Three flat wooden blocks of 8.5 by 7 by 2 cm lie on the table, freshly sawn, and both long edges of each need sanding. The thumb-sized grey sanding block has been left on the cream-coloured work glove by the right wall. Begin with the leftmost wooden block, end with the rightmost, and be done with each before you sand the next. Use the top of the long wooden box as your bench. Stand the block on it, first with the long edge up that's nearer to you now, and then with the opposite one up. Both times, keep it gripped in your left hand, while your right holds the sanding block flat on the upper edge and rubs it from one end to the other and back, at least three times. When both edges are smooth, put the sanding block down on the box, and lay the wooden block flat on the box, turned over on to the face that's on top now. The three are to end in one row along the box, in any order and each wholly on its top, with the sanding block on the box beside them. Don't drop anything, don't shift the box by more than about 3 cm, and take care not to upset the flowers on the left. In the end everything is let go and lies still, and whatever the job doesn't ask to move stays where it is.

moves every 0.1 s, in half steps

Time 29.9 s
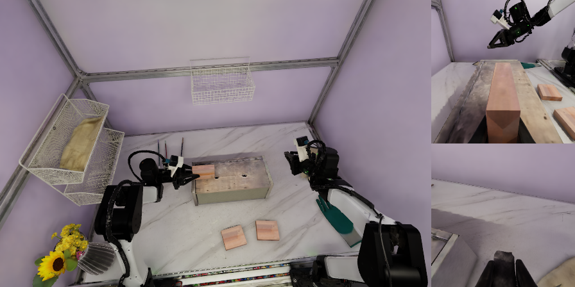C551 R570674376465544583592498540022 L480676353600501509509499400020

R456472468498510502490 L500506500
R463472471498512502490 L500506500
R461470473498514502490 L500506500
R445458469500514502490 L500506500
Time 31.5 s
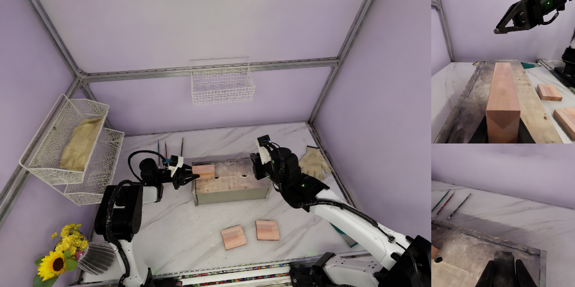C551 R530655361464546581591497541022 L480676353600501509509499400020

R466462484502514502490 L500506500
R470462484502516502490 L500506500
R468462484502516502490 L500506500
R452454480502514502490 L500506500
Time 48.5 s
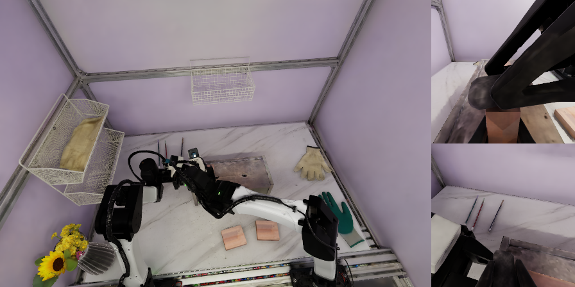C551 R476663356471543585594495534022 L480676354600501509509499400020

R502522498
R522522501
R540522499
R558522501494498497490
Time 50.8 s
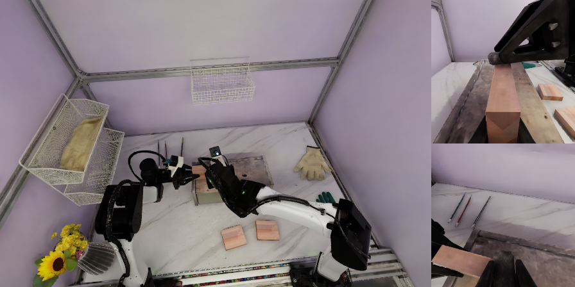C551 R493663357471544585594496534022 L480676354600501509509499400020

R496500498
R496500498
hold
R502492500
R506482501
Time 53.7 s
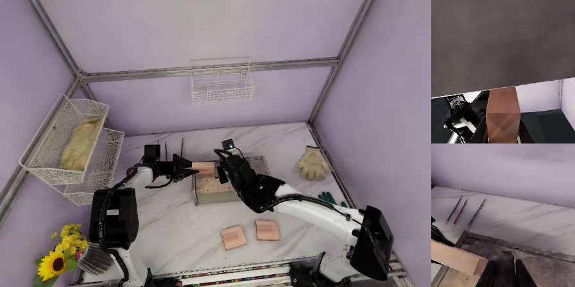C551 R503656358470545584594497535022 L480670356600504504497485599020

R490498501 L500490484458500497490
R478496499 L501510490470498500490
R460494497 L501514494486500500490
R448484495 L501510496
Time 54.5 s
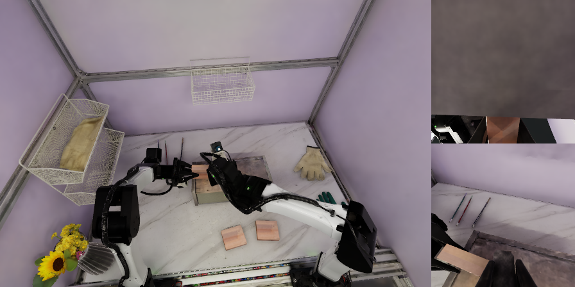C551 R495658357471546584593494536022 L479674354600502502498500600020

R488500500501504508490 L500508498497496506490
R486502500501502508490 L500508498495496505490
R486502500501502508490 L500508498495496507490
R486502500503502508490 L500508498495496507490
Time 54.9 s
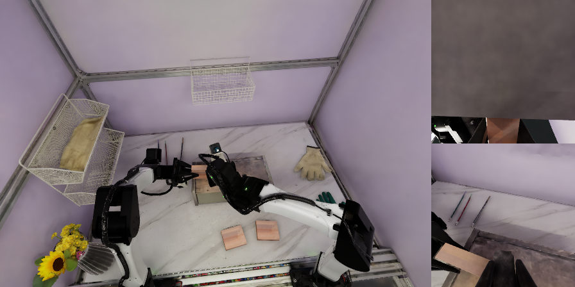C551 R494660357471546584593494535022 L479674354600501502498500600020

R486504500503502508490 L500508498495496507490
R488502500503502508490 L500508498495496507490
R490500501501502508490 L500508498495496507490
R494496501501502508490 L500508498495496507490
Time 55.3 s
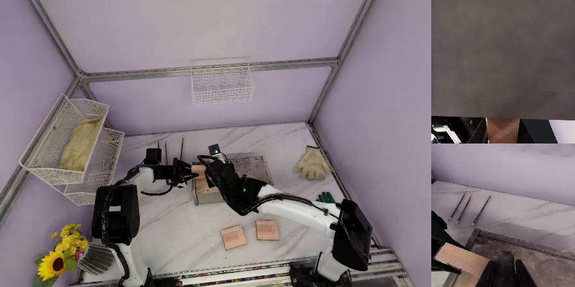C551 R493661357471546584593494535022 L479674354600501502498500600020

R494494501501502508490 L500508498495496507490
R494494501501502508490 L500508498495496507490
R494494501501502508490 L500508498495496507490
R494494501501500506490 L500508498495496507490
R496496499 L500508498495496507490
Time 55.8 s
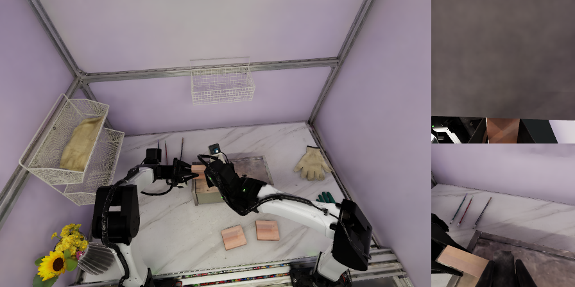C551 R493660357471545584594496535022 L479674354600501502498500600020

L500508498495496507490
L500508498495496507490
L500508498495496507490
L500508498495496507490
L500508498495496507490
L500508498495496507490
L500508498495496507490
R497514496 L500508498495496507490
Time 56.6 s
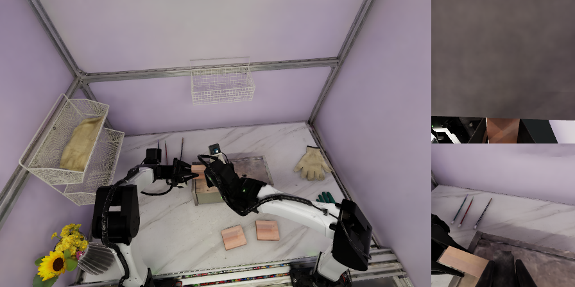C551 R493660357470544585594497535022 L479674354600501502498500600020

R493530491 L500508498495496507490
R487528492 L500508498495496507490
R482518498 L500508498495496507490
R470508500 L500508498495496507490
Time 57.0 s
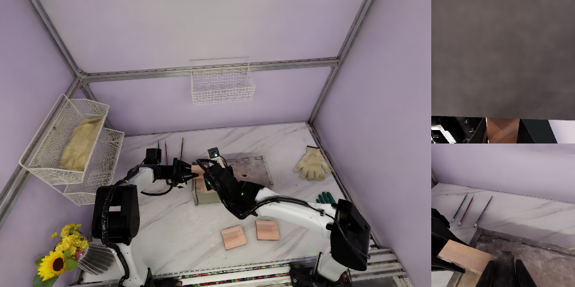C551 R492663356471544585594496534022 L479674354600501502498500600020

R456510500 L500506498495496507490
R437508500 L500506498497496508490
R428508499 L502506498497496508490
R426508497496494499490 L502506498497496508490
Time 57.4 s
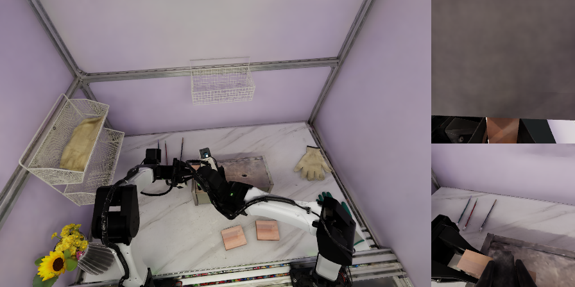C551 R483663356471542586594497533022 L479675354600501503497501600020

R432510495494496499490 L502506498497496508490
R446508497494498497490 L502506498497498508490
R454506498494498497490 L504504499497498508490
R474506499495498495490 L504504499497498508490
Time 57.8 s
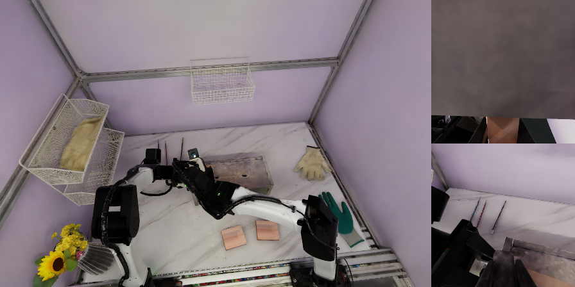C551 R474663355469542585594498535022 L479675354600502503497501600020

R488506498497498496490 L504506499497498506490
R512508500 L504506499497498506490
R526510501 L504504499497498506490
R548510500 L504504499497498506490
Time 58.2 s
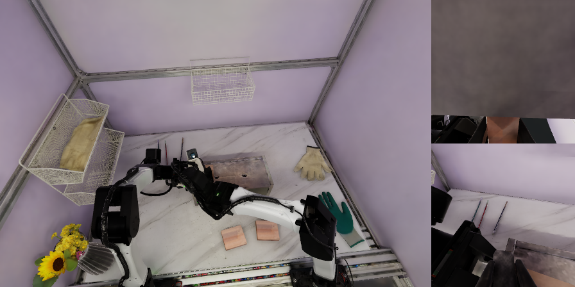C551 R474663355468541585594500535022 L479675354600502503497501600020

R567512496495498493490 L504506499497498506490
R589512499493500489490 L502504498497498506490
R598512504494500487490 L502506500
R596512506496502485490 L502506500
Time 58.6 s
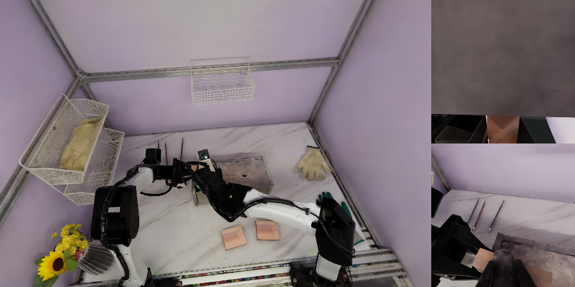C551 R483663354466541585593503536022 L479675354600503503497501600020

R592510508496502485490 L502506500
R574508505496502485490 L502506500
R558506503496500487490 L502506500
R534506502498500488490 L500506500
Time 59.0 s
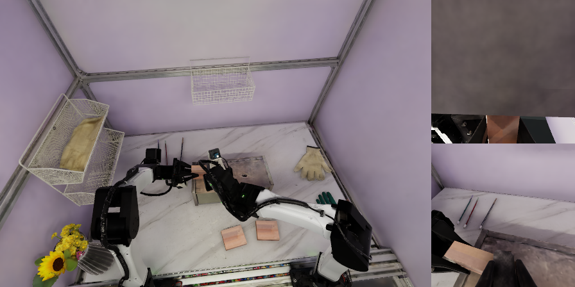C551 R491663355467542585593502536022 L479674354600503503496501600020

R518508502498500488490 L500506500
R494508501497500490490 L500506500
R476508501497500490490 L500506500
R451508502497500490490 L500506500
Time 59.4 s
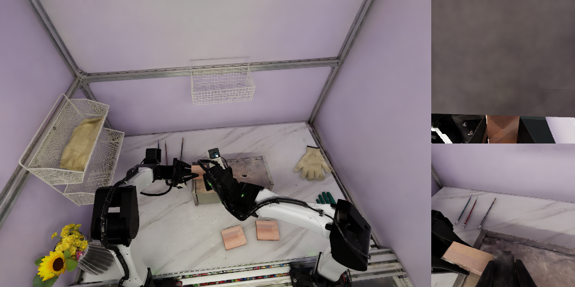C551 R490663355468542585594500535022 L479675354600503504496501600021

R433508502497500492490 L500506500
R428508499497500494490 L502506500
R430508497497500494490 L502504500
R442506497497500496490 L502504500
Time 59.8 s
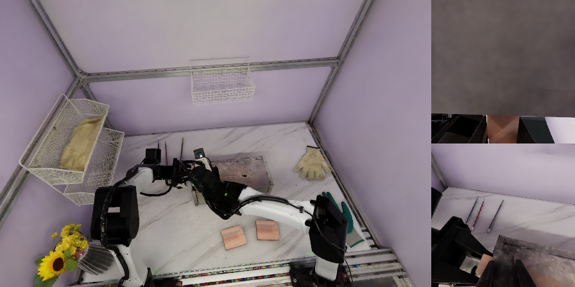C551 R478663355468542585593499536022 L479675354600504504496502600021

R452506498497502494490 L502504500
R474506501497502494490 L502504500
R490506501497502496490 L502504500
R514508502497502496490 L502504500
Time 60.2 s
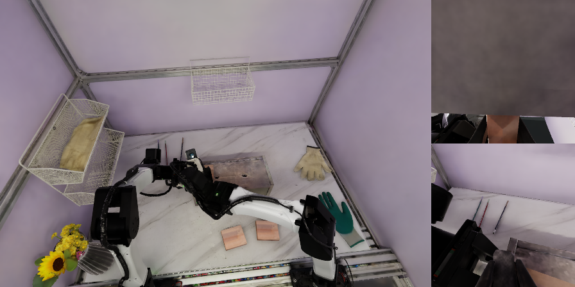C551 R473663355468542585593498536022 L479675354600504504496502600020

R528510504497502496490 L502504500
R546510504497502496490 L502504500
R564510500497500494490 L502504500
R579512500495500489490 L502504500
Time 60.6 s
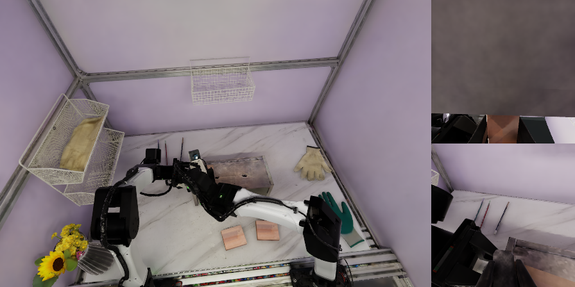C551 R476663354466540585593502537022 L479675354600504504496501600020

R582512504494502487490 L502504500
R572510507496502487490 L502504500
R563510508496502487490 L500504500
R558508505496502485490 L502504500
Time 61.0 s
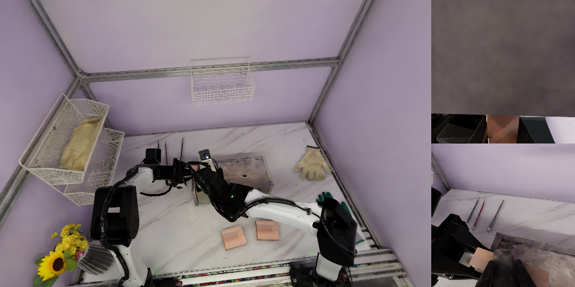C551 R483663354466541584593502537022 L479675354600504504496501600020

R554508507496502485490 L500504500
R552506507496502485490 L500504500
R548506504498502488490 L500504500
R548504504498502488490 L500504500
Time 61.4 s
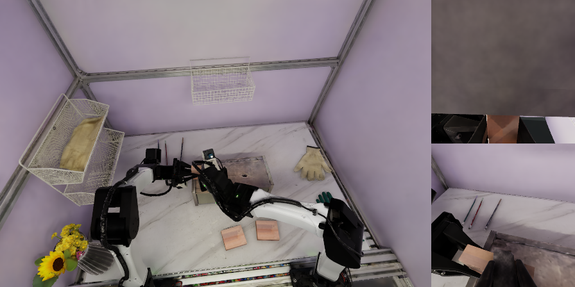C551 R486663355466542584593502537022 L479675354600504504496501600020

R546500504498502488490 L500504500
R542498505498504488490 L500504500
R536498505498504488490 L500504500
R532498504498502488490 L500504500
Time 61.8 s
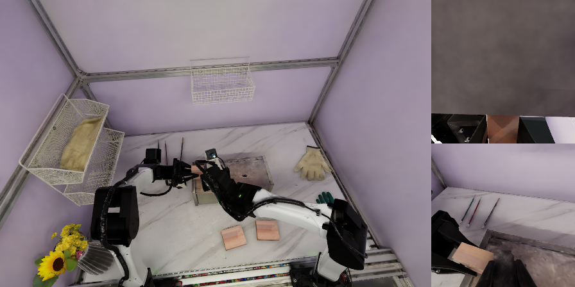C551 R488663355466542584593502537022 L479675354600504504496501600020

R530498504497502490490 L500504500
R530498504497502490490 L500504500
R530498504497504490490 L500504502
R526498503499502490490 L500504500
R514498500501502494490 L500504500
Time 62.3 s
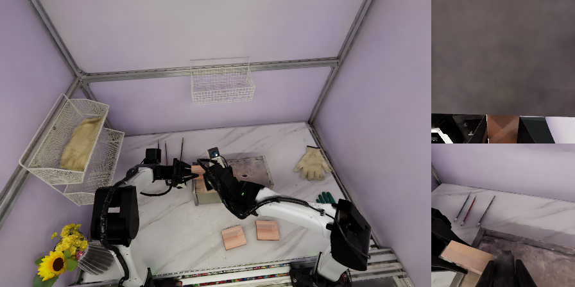C551 R492663355469545584593498536022 L479675354600504504496501600020

R506498499 L500504502
L500504502
L500504502
L500504500
L500504500
L500504502
L500504502
R490508499 L500504502
R482520498 L500504502
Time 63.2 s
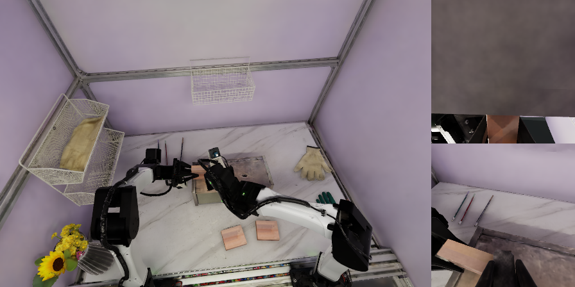C551 R492663355470544584593497535022 L479675354600504504496501600020

R466520500
R450520500 L500504502
R427520501 L500504500
R409520501496496503490 L500504500
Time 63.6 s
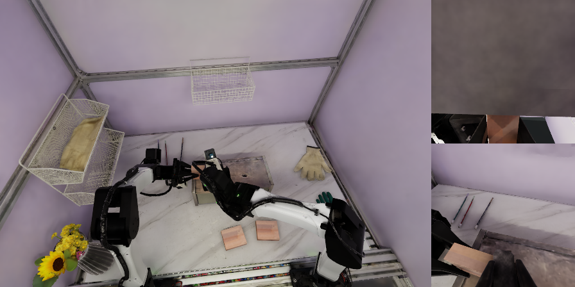C551 R488663355472542586594495534022 L479675354600504504496501600021

R407520500494496503490 L500504500
R411520499494496503490 L502504500
R426518497494496501490 L502504500
R436518498494498501490 L502504502
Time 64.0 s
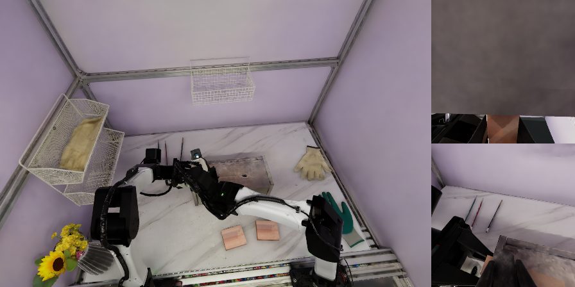C551 R477663355470543585594495535022 L479675354600504504496501600020

R456518498494498501490 L502504500
R468518500 L502504500
R494520501 L502504500
R506522501 L502504500
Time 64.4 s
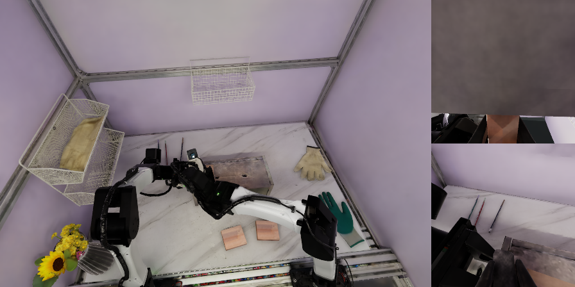C551 R475663355470543585594495535022 L479675354600504504496502600020

R530522500 L502504500
R549522498 L502504500
R571522499494498497490 L502504500
R578522504495498495490 L500504502
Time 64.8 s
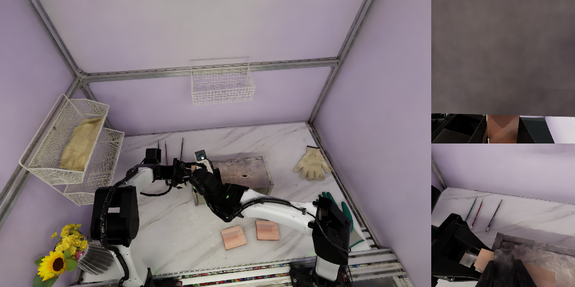C551 R482663354469541585594498535022 L479675354600504504496501600020

R572520507495498495490 L500504502
R565518508495498495490 L500504502
R547516508495498495490 L500504502
R535516507495498495490
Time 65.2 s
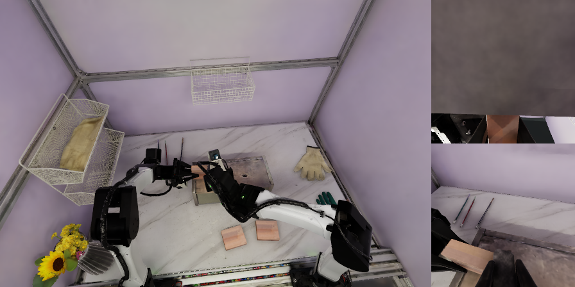C551 R492663355469542586594498534022 L479675354600504504496501600020

R512516503495496495490 L500504502
R494516501495496495490
R471518502495496495490 L500504502
R451518502495496495490 L500504502
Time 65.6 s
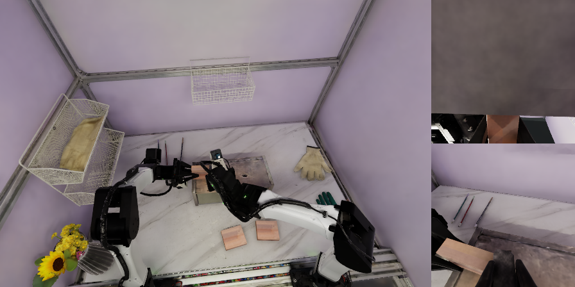C551 R493663355470542585594498534022 L479675354600504504496501600021

R427518501497498496490
R411520501
R407518498
R409520499494498501490
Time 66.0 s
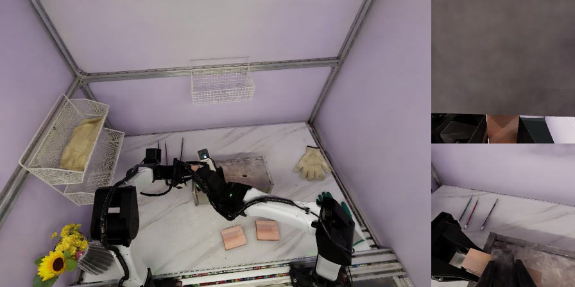C551 R482663355471542586594495535022 L479675354600505504496502600020

R421518500494498501490 L500504500
R432518499494498503490
R454518500494500501490
R468518500
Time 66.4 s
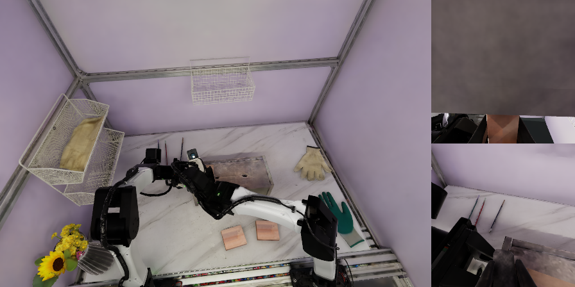C551 R475663355470543585594495535022 L479675354600505504496502600020

R490520501
R506520501
R526522501
R544522500
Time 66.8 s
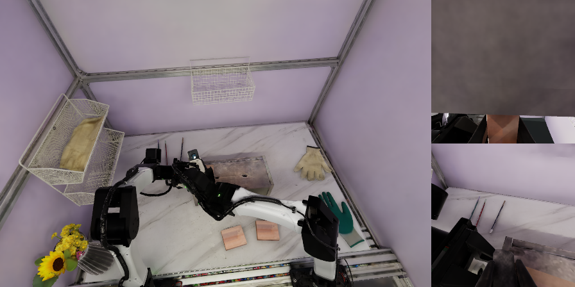C551 R476663355469542586594497535022 L479675354600505504496502600020

R561522500494498499490
R562520504495498495490 L500504502
R552520507495498495490
R539518507495498495490
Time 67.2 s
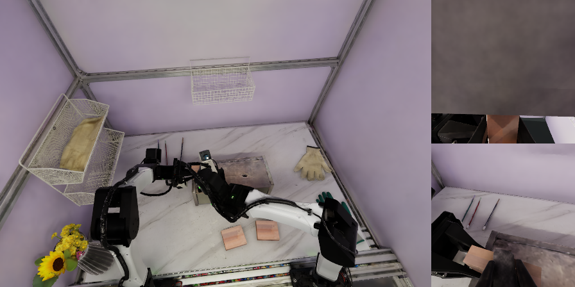C551 R485663354469542585594499535022 L479675354600505504496501600020

R533516506495498495490
R530516506495498495490
R528514506495498495490
R522514505495498495490
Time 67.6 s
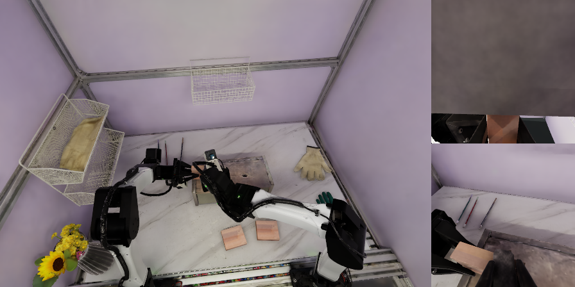C551 R489664355469542585594499535022 L479675354600505504496501600020

R520506504495498495490
R520498503497498496490
R516498502497498496490
R510498501
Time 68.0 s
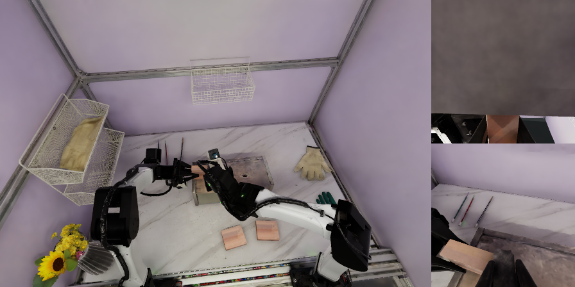C551 R492664355470544585594497534022 L479675354600505504496501600020

hold
hold
hold
hold
hold
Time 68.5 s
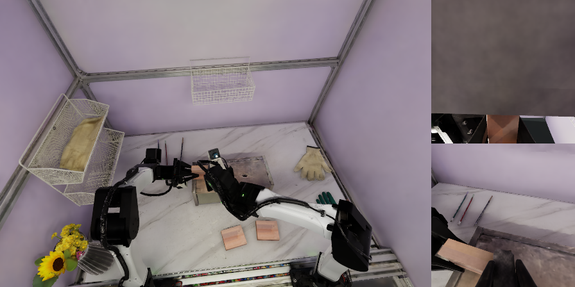C551 R492664355470544585594496535022 L479675354600505504496501600020

hold
hold
hold
hold
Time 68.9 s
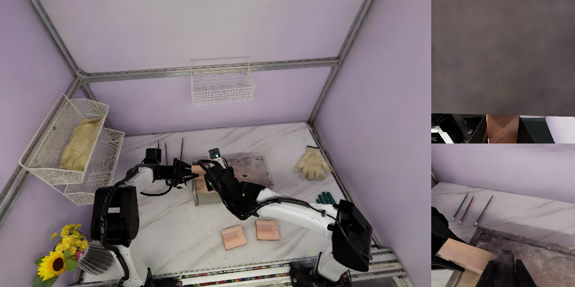C551 R492664355470544584593497535022 L479675354600505504496501600020

L500504502
hold
R502490498
R509482495
R524474485
R535466478
R551486466 L500488502
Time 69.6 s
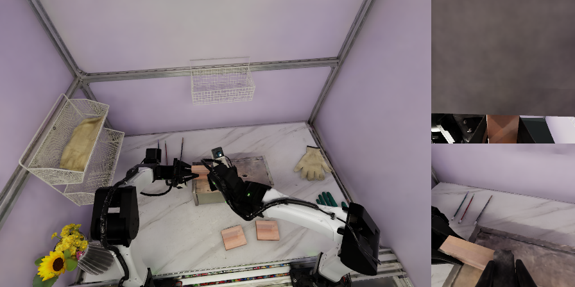C551 R496660353469545584593497536022 L479675354600505504496501600020

R560516457 L500472502
R544532467 L500472502
R529544477 L500474500
R518548486503500506490 L498474500
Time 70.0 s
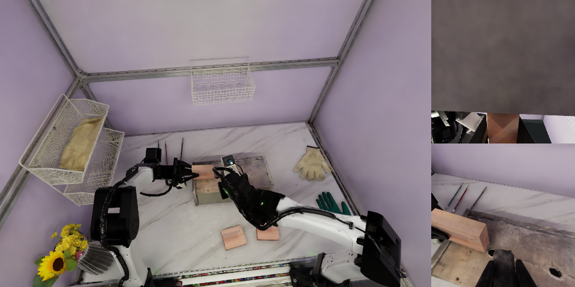C551 R505666347471547583593494536022 L479675354600506504496504600020

R514540488505500509490 L498474500
R501536496505500511490 L498474500
R489522507508500513490 L498476500504502497490
R487524508508500513490 L498476500507502495490
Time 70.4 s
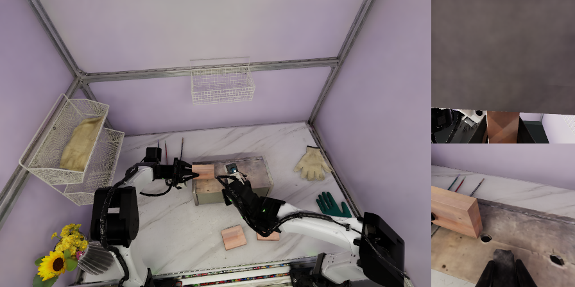C551 R508673346471548583593494536022 L480674354600507504495505600020

R487520508507500511490 L498478500507502495490
R487524508505502509490 L498478500509502493490
R487526510503502506490 L498478500509502493490
R489534509 L498480500509502495490
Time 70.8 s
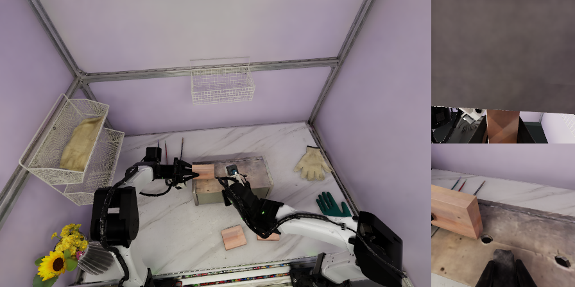C551 R507676346469545584593496536022 L480674354600508505495506600020

R491536507 L498482500509502495490
R491534507 L498482500509502495490
R491530507 L498482500509502495490
R491530509 L500482500509502495490
